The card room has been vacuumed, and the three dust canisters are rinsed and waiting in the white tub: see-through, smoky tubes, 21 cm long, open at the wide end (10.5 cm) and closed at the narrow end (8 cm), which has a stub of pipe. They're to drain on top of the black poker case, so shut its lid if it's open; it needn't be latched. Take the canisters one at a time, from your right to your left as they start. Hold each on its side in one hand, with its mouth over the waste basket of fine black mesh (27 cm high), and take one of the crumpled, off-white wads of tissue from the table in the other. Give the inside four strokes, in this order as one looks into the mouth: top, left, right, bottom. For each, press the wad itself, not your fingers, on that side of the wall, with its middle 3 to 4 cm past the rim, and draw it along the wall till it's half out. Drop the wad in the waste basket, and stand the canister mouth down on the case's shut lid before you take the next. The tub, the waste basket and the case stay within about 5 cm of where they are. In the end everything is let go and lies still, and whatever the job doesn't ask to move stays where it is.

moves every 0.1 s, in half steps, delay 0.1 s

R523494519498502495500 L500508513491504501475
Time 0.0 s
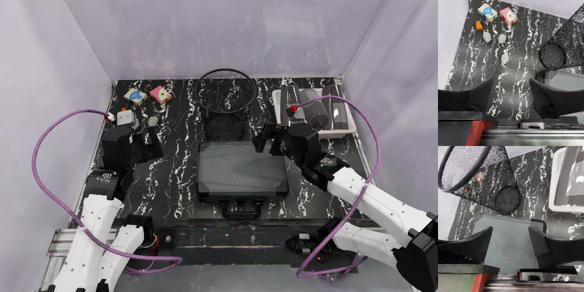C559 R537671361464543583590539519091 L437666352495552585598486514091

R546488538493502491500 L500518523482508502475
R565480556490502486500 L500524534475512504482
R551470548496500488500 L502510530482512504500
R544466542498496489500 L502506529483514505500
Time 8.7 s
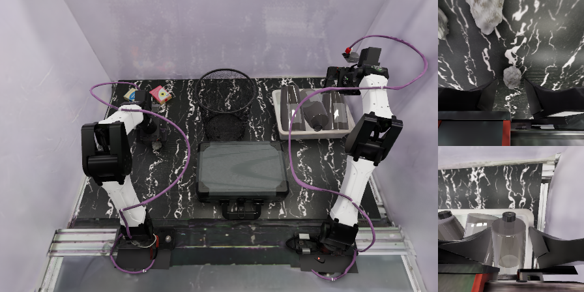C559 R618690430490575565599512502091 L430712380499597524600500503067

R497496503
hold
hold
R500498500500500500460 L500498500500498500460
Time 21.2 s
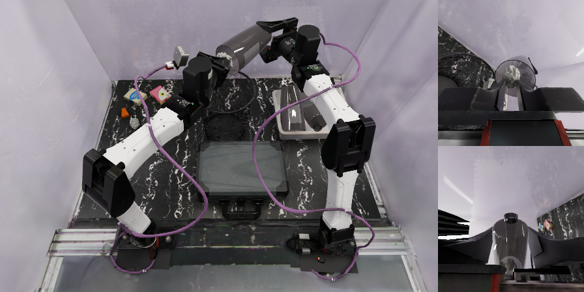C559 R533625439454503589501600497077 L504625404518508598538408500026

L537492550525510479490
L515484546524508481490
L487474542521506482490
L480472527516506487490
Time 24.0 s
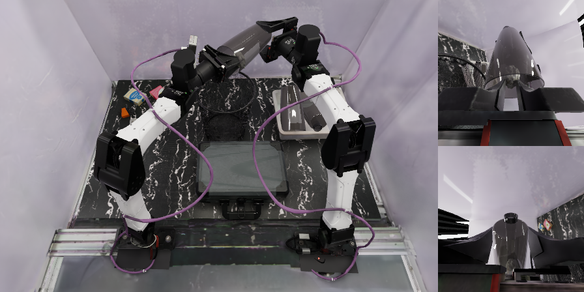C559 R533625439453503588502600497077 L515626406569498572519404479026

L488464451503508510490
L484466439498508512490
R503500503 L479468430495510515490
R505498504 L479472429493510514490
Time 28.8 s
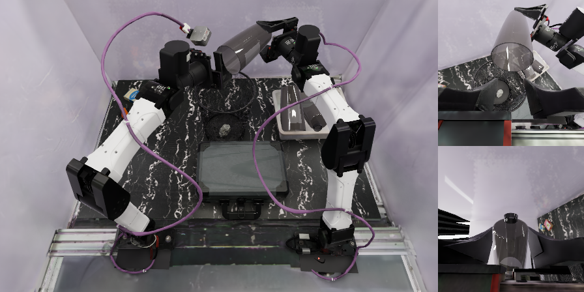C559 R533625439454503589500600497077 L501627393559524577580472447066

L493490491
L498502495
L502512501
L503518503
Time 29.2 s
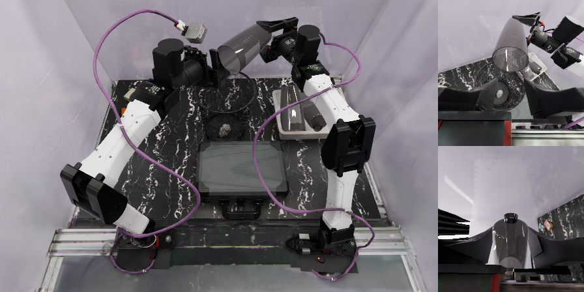C559 R533625439454503589500600497077 L499624392560521577579472446066

L502514505
L502510505
L502508505
L502508505
L502508505
L502508505
L502508505
L502506505
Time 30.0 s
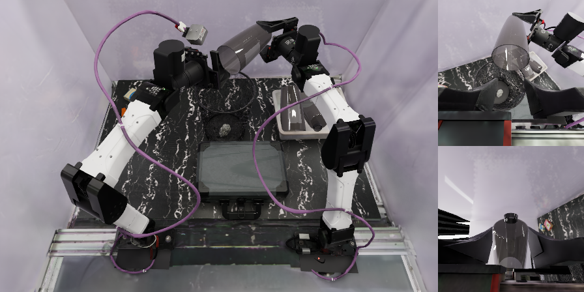C559 R533625439454503589500600497077 L500625392560522577579472446066

L501504503
hold
hold
hold
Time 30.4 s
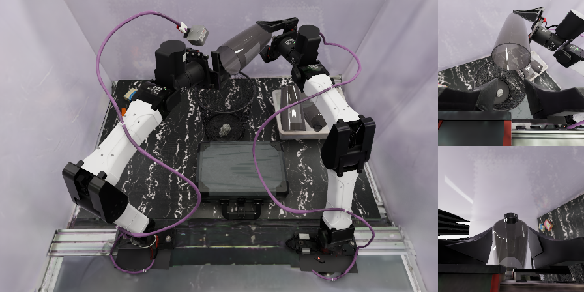C559 R533625439454503589501600497077 L500626392560523576579472446066

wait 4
L500496500
L500496500
L476510513494498504500
L452524525486496508500
L431538537480494514500
L440534531481496512500
R485484477505500491490 L443530522481500512500
R471468456508500484490 L445526512481502512500
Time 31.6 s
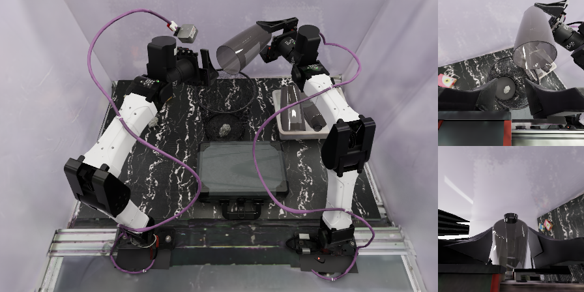C559 R533625439454503589501600497077 L489632399554533578584472453066

R460454434513502477490 L435522515479502511500
R460438434516500478490 L445518512481502510500
R458428427522500476490 L443526509479502510500
R466438430522502474490 L445534505479502511500
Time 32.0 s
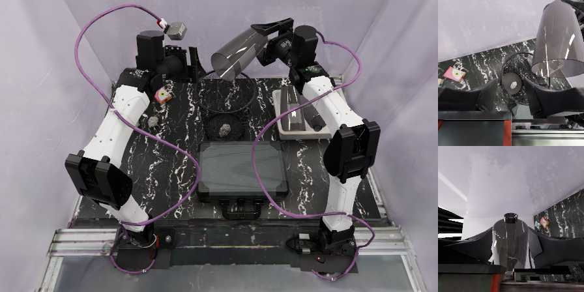C559 R527619430453503588510599502077 L479635403550541576587473458066

R467458428519506471490 L434536506476502513500
R473474445513506475490 L445528505481500510500
R470472442513506475490 L446532502479502510500
R473472439516506474490 L449538499477502511500
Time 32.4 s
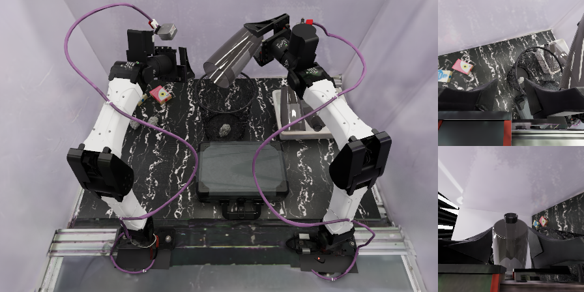C559 R522613419453501588521597510077 L468640405545551573589475463066

R472474430517508472490 L442540502477502511500
R475474440515506476490 L448536502479500510500
R476468436519506477490 L448546498477500511500
R481470436522508476490 L451552495476500513500
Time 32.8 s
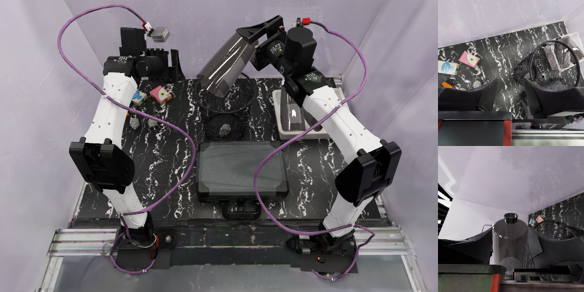C559 R517609409454500589532593517077 L459646407540560569591477467066

R477480428522508474490 L443558498475498516500
R479478441521506478490 L450552497478496513500
R481476440525506479490 L448558496477496515500
R486480440527508478490 L447562493477496517500
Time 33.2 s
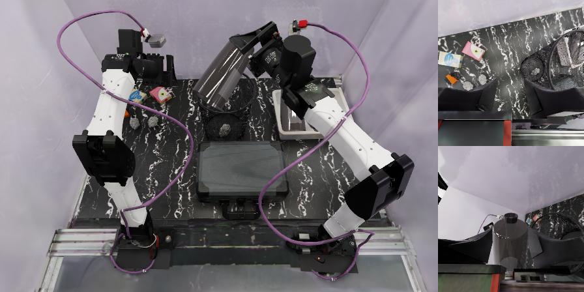C559 R513607397454498589542588524077 L452655408535569563593480470066

R483488430530510477490 L442568496474496518500
R485482448526508482490 L453554496479496516500
R489478449529508485490 L453558494477496515500
R498482452531508484490 L453560489477496517500
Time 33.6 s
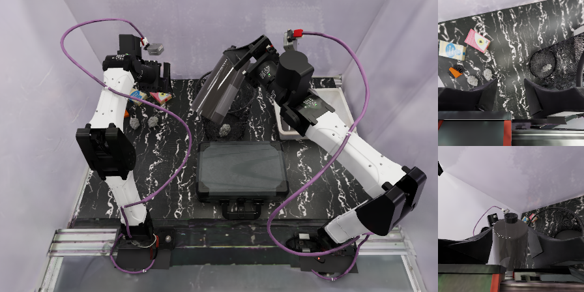C559 R510607386454495589551580531077 L445665409529577557595484474066

R498496442533510480490 L448568490474496518500
R490496433535506479490 L440580491472496519500
R494490436537506480490 L438584488469496521500
R500488441539506480490 L439582486469496521500
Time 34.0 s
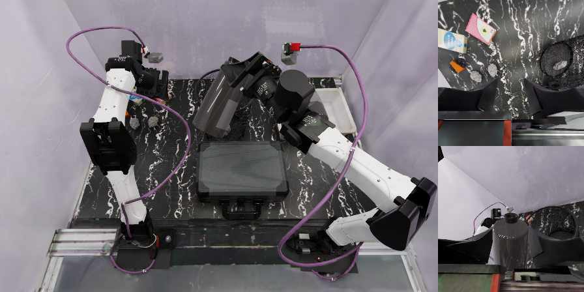C559 R509611376453490588560569540077 L438676409521585548597489477066

R505494446541506481490 L440578484470498519500
R505502444542506479490 L440574483470498519500
R504500455538504482490 L446562480475500516500
R503502456539502480490 L446562480475500516500
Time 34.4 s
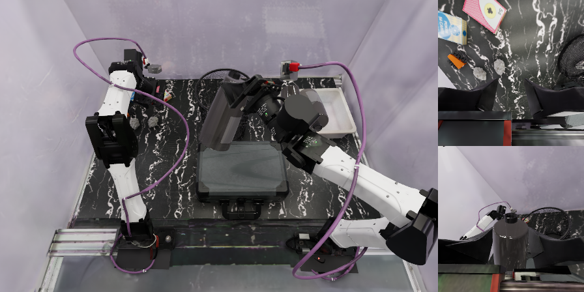C559 R510614366451482585567555550077 L430689409513592537598494479066

R502502458541500481490 L446564478473500516500
R502504460538498482490 L452560480474498514500
R503512456544494480490 L464542481479498510500
R506516455549492477490 L478520479485500505500
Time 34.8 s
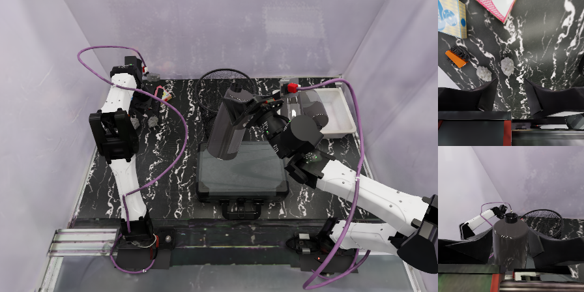C559 R511618360449474582572539557077 L423699408507596528598499480066

R510530455553488472490 L489496483490500503500
R511534457555488471490 L495492485493500502500
R508542471552488474490 L495490485493500502500
R505546485546490479490 L495494485493500502500
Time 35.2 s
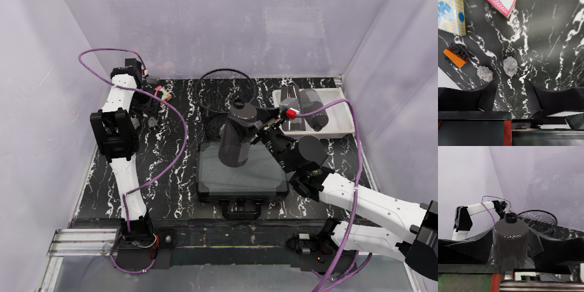C559 R514628353440468573572516567077 L423699408506596527598500480066

R503544497540492483490 L497494486493498502500
R498532499533492486490 L497498490
R494526500524494492490 L498502493
R494520500518494496490 L499506496
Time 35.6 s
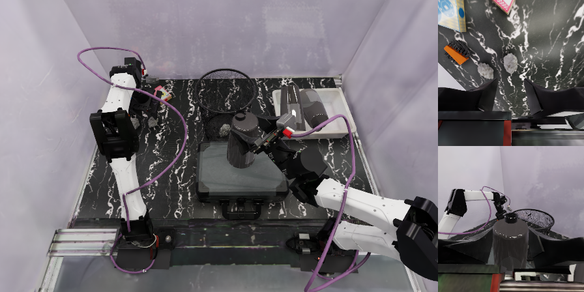C559 R515637353434464567571501570077 L422698406505597525598500479066

R493518502513496498490 L499506497
R494522504509498499490 L500504500
R496520505507500498490
R498520506506500500490
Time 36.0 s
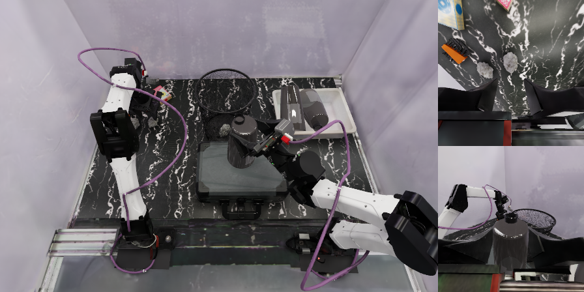C559 R515639352433462564570498572077 L422698406505597524598500480066

R497520508
R495518507
R500512511501502503490
R504506512498504506490
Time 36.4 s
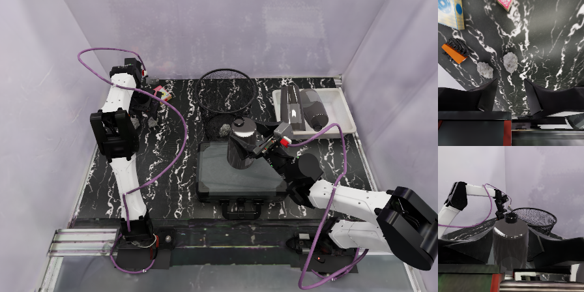C559 R515642353433461564570498572077 L422698406505597524598500480066

R504504512499504504490
R502508511
R502510511
R502510511
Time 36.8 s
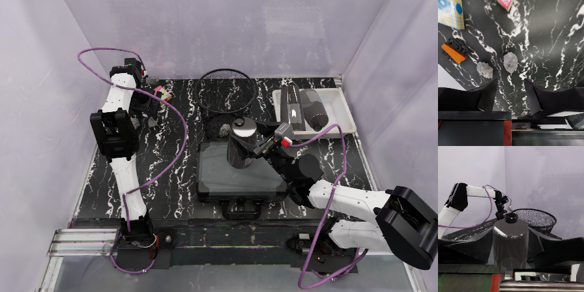C559 R515641352434460564570498572077 L422698406505597524598500480066

R502510511
R500510511
R499508508
R501502504
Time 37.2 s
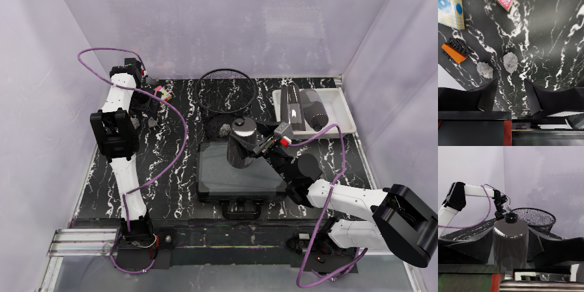C559 R515643354434461565571499571077 L422698406505597524598500480066

hold
hold
hold
hold
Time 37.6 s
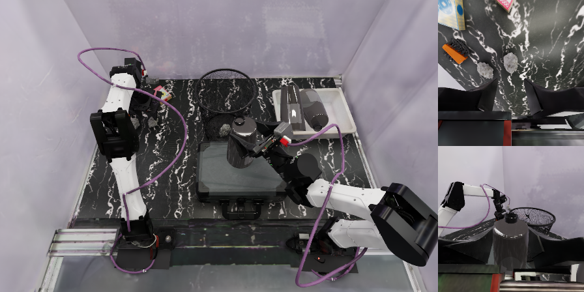C559 R515642354435461565571499570077 L422698406505597524598500480066

hold
R498500499500500500515
R498500499500500500515
R499498497500500500515
hold
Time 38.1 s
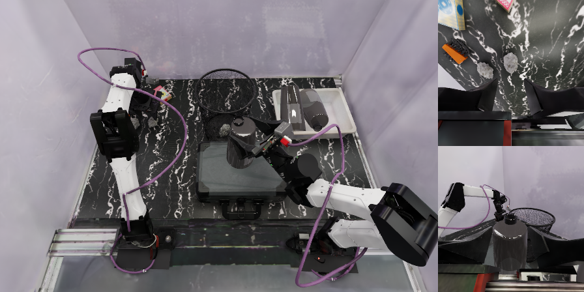C559 R515642354435460565571499570091 L422699406505597524598500480066

R498504499
R498504499
R498504499
R505472493495500496500
R514440486492500493500
R524424475489500490500
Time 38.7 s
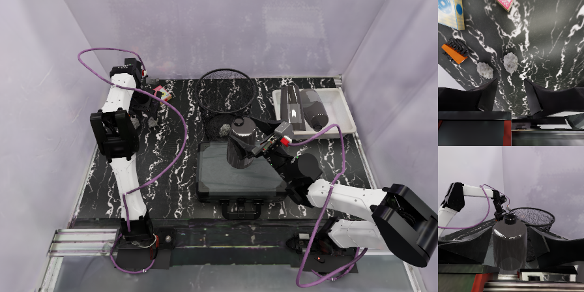C559 R516641353435462566571500570091 L422699406505597524598500480066

R531418469487498489500
R531460467478498479500
R528498470468498471500
R536518483457500467500
